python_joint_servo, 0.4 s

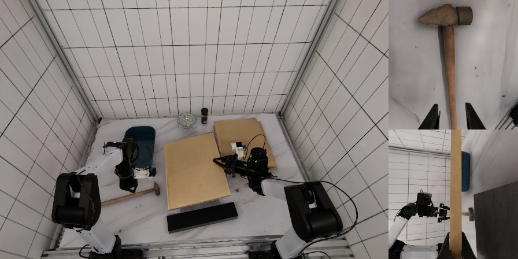R joints 13 95 37 40 -53 70, 351 -86 162, 38 91 -19, 2 -22 -98, 10. L joints -4 98 67 -67 2 70, 265 279 78, -13 -3 -99, -95 -28 14, 31. Camera -113 1 919, 65 1 -76, 2 -100 0
right.servo_j([0.232, 1.656, 0.652, 0.690, -0.926, 1.220])
right.gripper.move(0.010)
left.servo_j([-0.066, 1.713, 1.173, -1.166, 0.037, 1.217])
left.gripper.move(0.031)

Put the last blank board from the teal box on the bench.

right.servo_j([0.233, 1.653, 0.595, 0.661, -0.931, 1.165])
right.gripper.move(0.000)
left.servo_j([-0.104, 1.766, 1.226, -1.178, 0.055, 1.165])
left.gripper.move(0.032)
